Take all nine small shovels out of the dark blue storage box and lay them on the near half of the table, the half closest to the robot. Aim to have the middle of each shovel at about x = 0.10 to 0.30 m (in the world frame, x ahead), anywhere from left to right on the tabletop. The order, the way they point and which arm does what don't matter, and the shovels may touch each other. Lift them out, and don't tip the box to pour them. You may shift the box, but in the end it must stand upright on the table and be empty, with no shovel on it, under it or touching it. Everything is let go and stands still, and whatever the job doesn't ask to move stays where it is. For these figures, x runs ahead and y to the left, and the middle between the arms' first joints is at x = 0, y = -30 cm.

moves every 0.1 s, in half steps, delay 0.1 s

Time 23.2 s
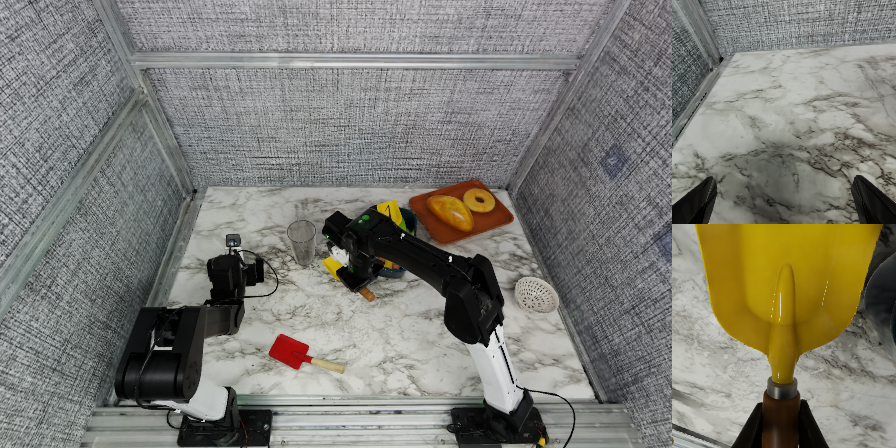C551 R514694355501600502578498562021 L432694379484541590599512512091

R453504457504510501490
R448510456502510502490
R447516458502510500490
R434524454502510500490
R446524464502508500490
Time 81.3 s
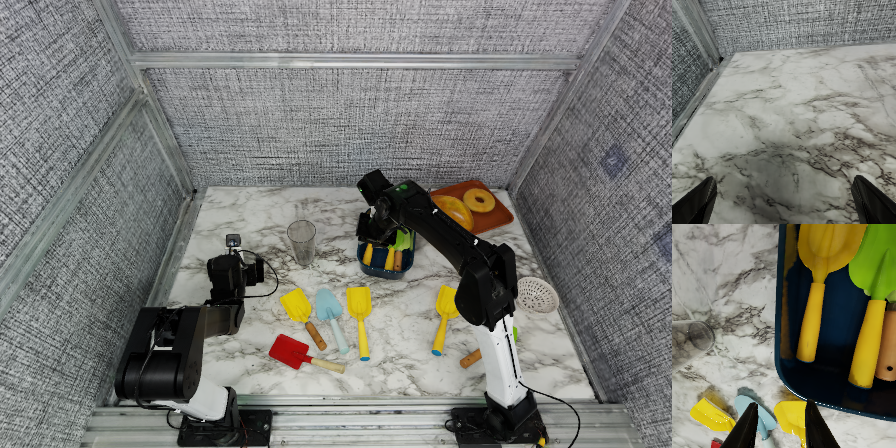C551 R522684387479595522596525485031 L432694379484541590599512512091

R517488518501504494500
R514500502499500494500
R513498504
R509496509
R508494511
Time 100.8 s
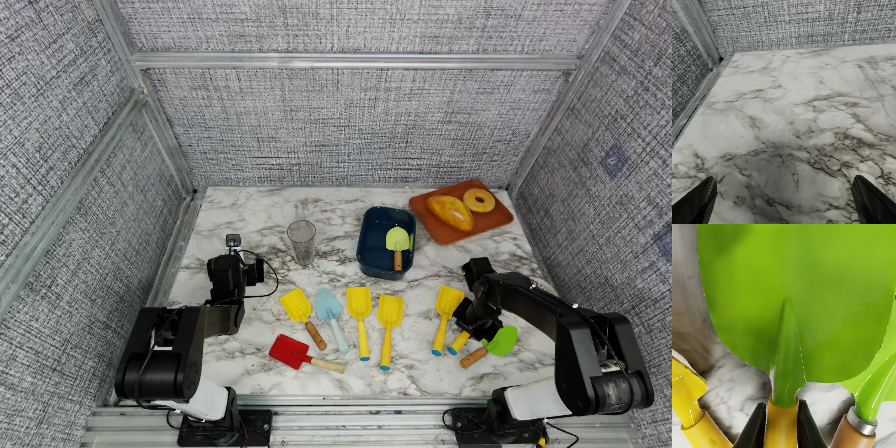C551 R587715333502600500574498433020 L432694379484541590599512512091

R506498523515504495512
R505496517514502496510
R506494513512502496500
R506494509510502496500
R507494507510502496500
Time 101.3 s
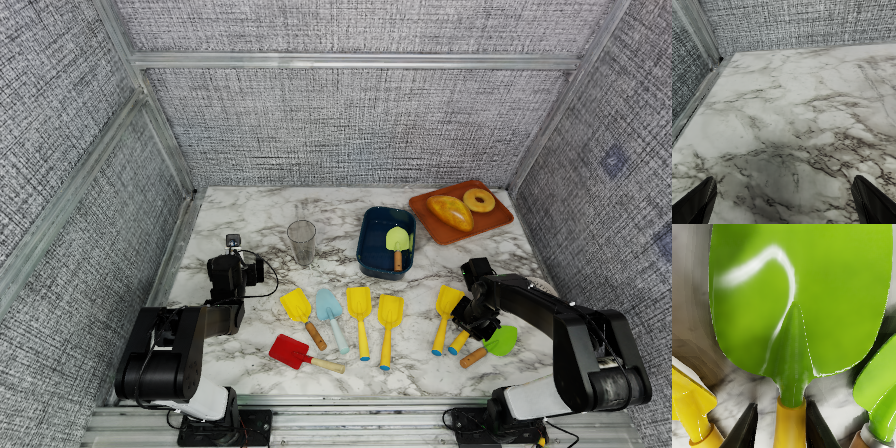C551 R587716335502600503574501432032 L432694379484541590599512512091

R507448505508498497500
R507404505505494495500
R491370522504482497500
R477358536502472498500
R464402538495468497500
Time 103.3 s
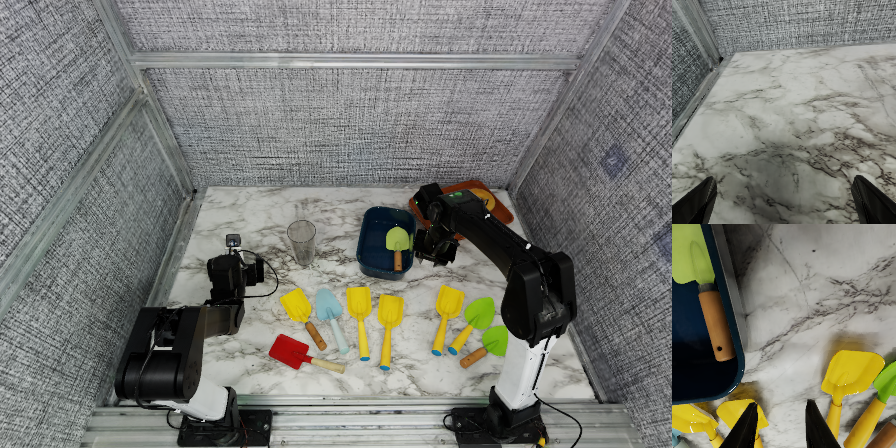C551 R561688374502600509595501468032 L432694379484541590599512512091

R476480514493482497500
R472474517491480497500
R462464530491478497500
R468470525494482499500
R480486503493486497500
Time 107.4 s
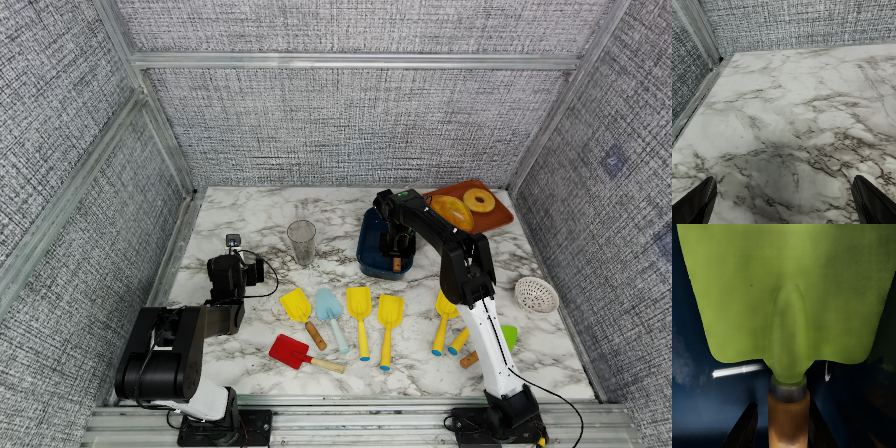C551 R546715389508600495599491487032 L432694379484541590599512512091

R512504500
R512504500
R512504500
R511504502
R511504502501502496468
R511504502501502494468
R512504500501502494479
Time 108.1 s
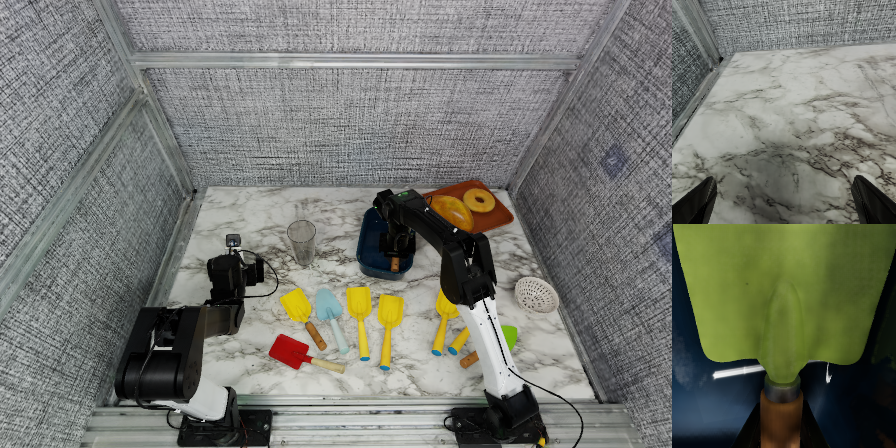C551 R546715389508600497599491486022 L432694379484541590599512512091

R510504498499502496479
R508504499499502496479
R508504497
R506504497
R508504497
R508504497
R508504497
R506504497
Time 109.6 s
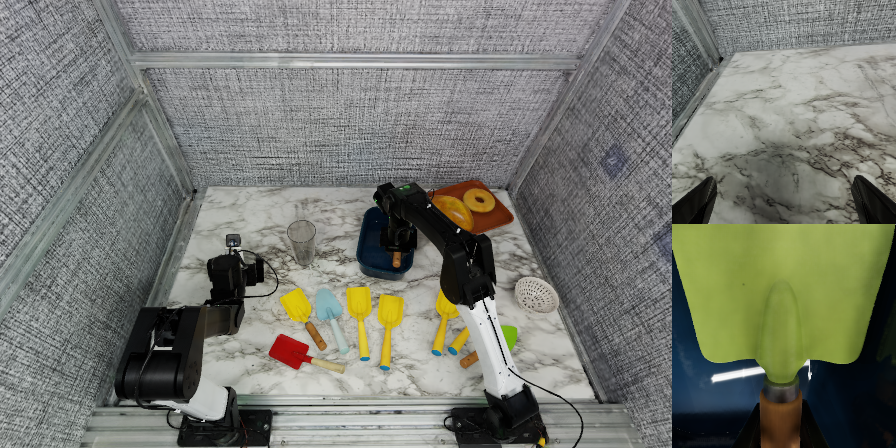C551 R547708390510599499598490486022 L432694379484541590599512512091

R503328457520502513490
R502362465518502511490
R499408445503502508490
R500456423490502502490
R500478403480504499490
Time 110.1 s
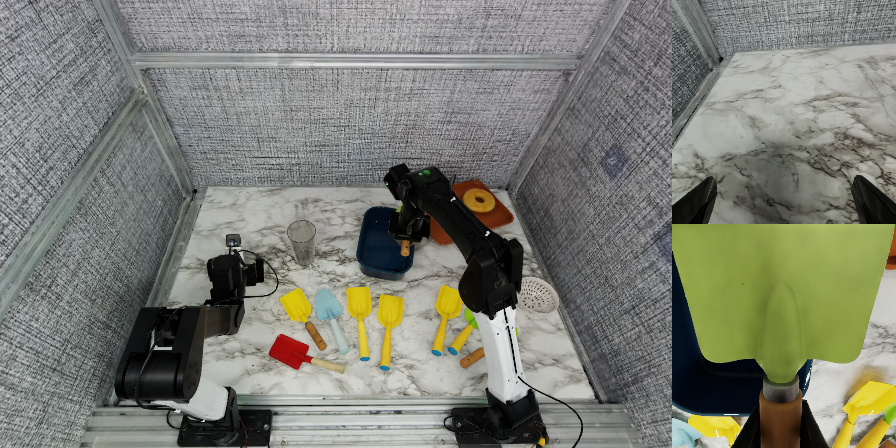C551 R549687385507599507598494483022 L432694379484541590599512512091

R498472425486502502490
R495464430491504506490
R496466426491504506490
R497476407486506504490
R490476429491504508490
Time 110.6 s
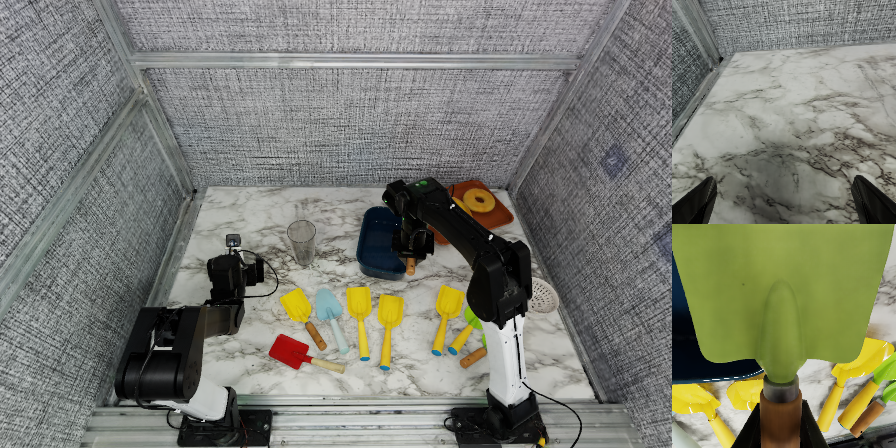C551 R551689369513599494597486482022 L432694379484541590599512512091

R490478427493504509490
R492480424498504512490
R494484410500506512490
R486478437504504514490
R481482444507506515490
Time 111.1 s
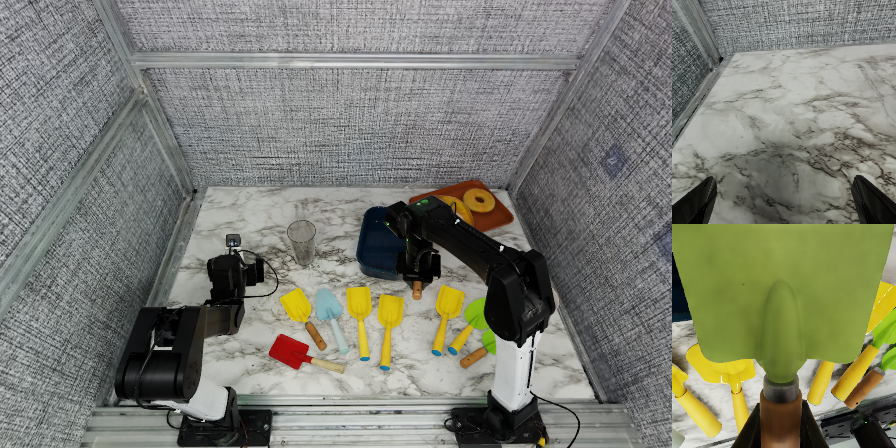C551 R554691352515598486597482482022 L432694379484541590599512512091

R483492442505506515490
R489502421500506512490
R486492439502506514490
R482506454502506514490
R483526458502508514490
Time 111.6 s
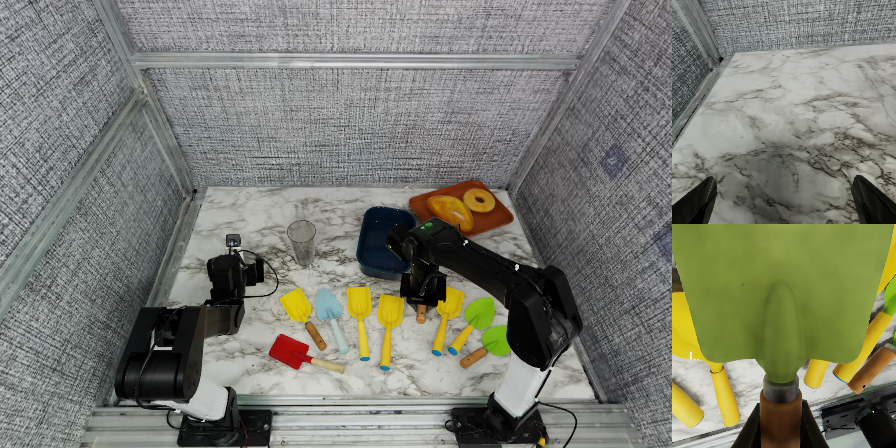C551 R554693339514598485596483480022 L432694379484541590599512512091

R486546450500506514490
R482528464502506514490
R474532488505504515490
R470542505507504517490
R476554502505504515490
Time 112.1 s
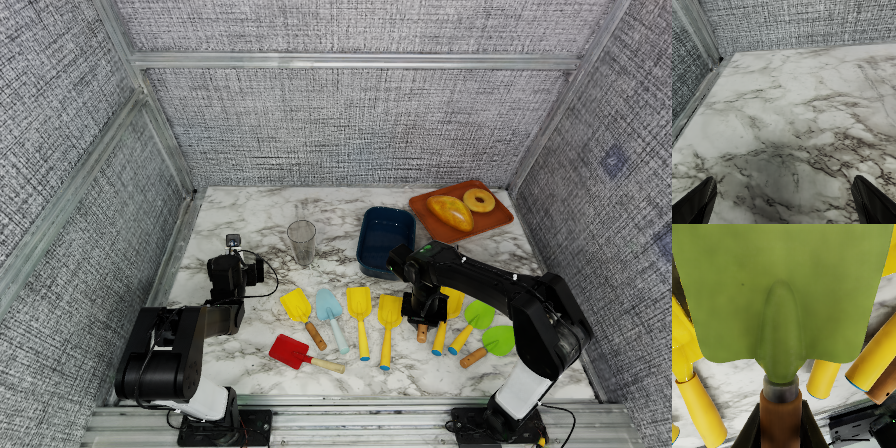C551 R556704331513598483596483477022 L432694379484541590599512512091

R478556500502502512490
R475552506502502512490
R473540508502500512490
R475530506502500510490
R476516504500500510514
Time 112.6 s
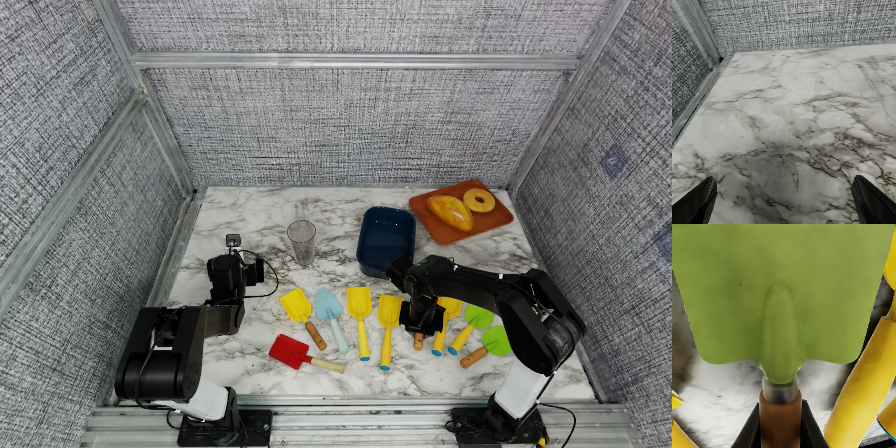C551 R555714331511598485596485475022 L432694379484541590599512512091

R482512499497498509514
R483508495495498509512
R485502494495498507500
R485502494495498507500
R485502494495498507500
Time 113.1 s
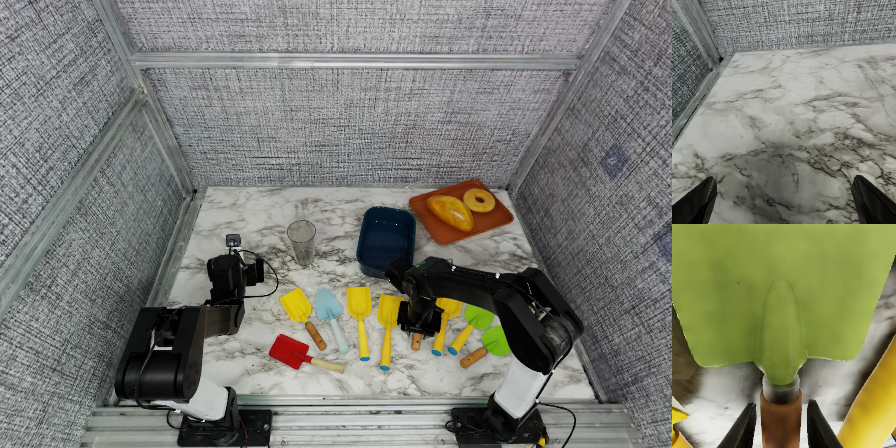C551 R555716332510598486596486474034 L432694379484541590599512512091

R485462494495498507500
R485422494495498507500
R482380501506490509540
R477350508514482512540
R472344517522474511527
R474352525523468506507
R471366533523466504500
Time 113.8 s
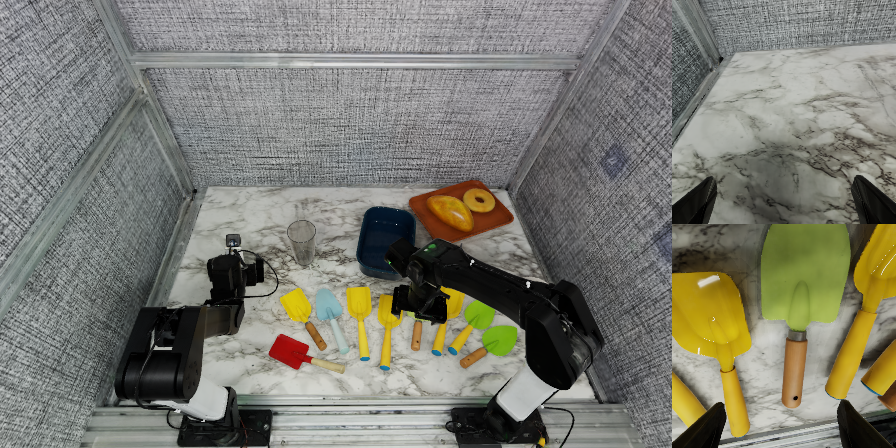C551 R550695337506600496598494480078 L432694379484541590599512512091

R470374539523466504500
R472390537521468505500
R475408532517472503500
R488448514508480501500
R494474503502486498500
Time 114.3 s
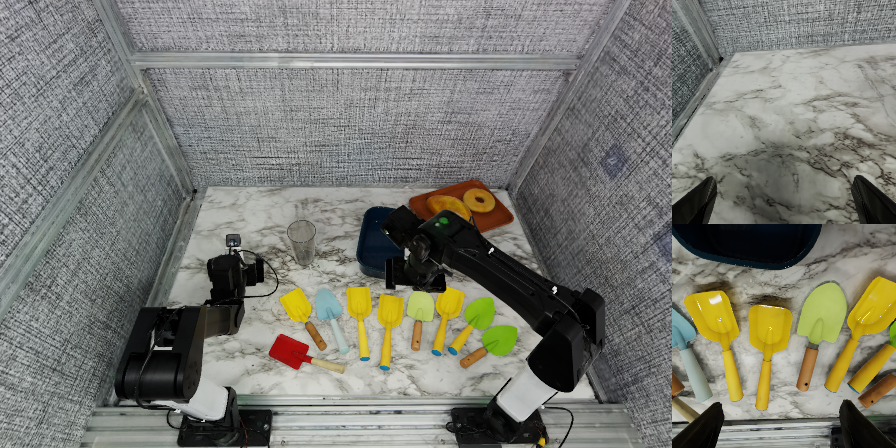C551 R543674346501599513600500495079 L432694379484541590599512512091

R497488494498490498500
R495488495500492500500
R491486497500492502500
R492486499501494504500
R492486501501494504500
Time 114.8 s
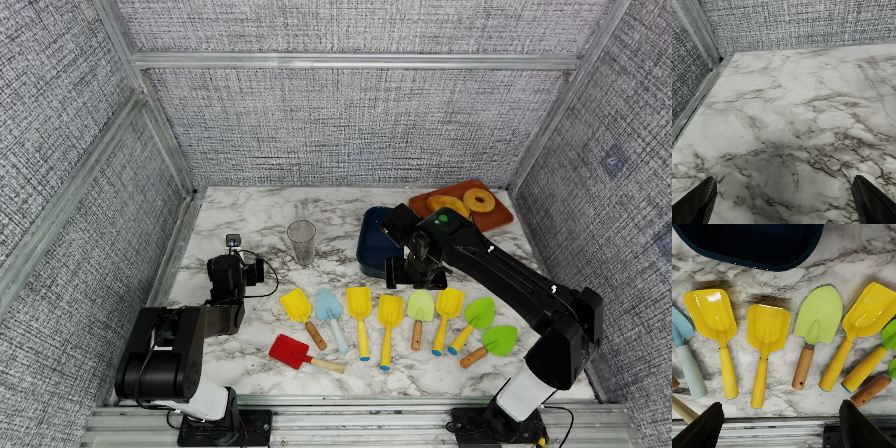C551 R544674346502599513600498499079 L432694379484541590599511512091

R492490501
R496496499
R495500497
R497502496
R497502496
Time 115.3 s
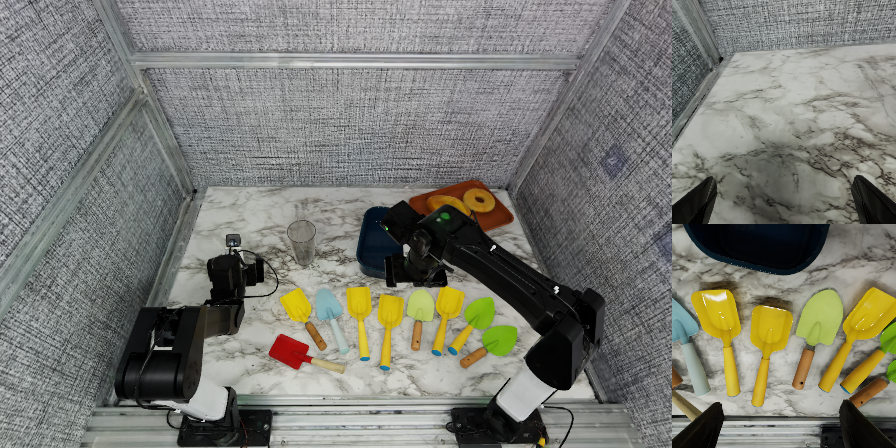C551 R543672346501599514600499501079 L432694379484541590599511512091

hold
hold
hold
hold
hold
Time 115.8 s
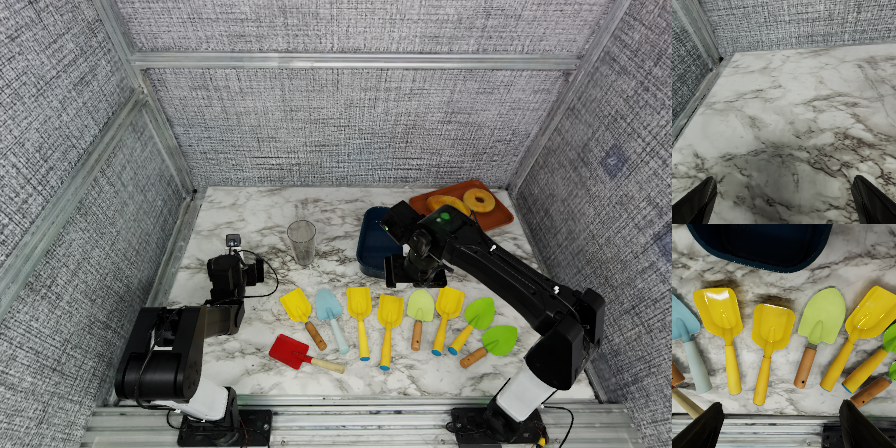C551 R543672346500599513600500501079 L432694379484541590599511512091

hold
hold
hold
hold
hold
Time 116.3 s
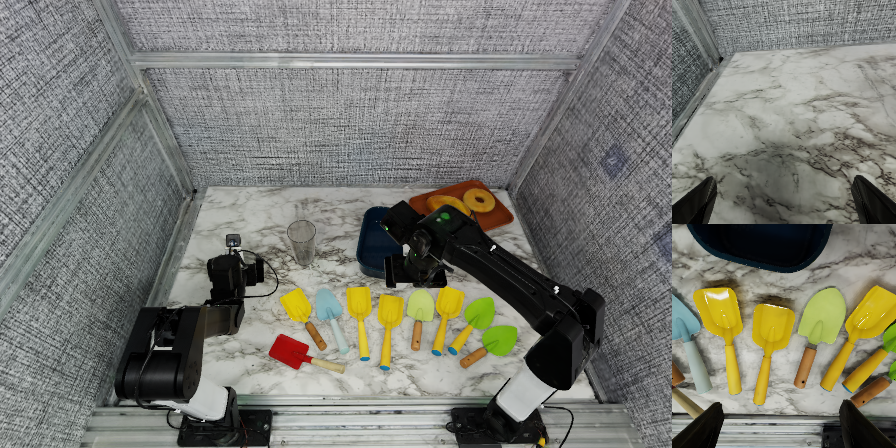C551 R543672346500599513600500501079 L432694379484541590599511512091

hold
hold
hold
hold
hold
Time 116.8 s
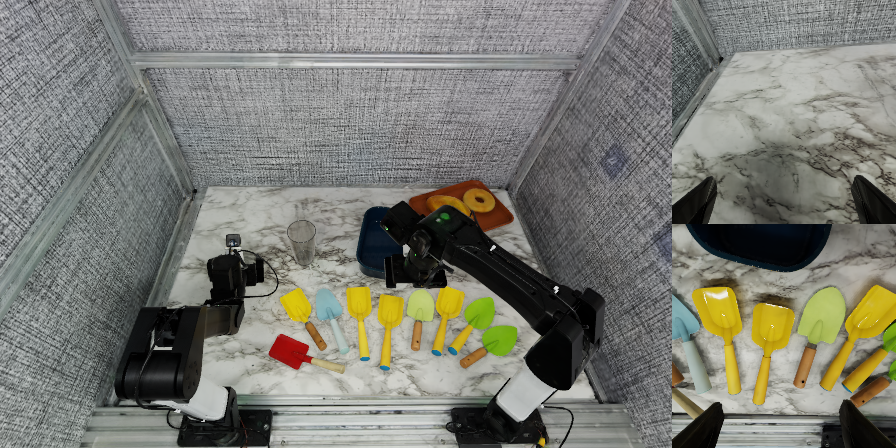C551 R543672346501599513600499501079 L432694379484541590599511512091

done
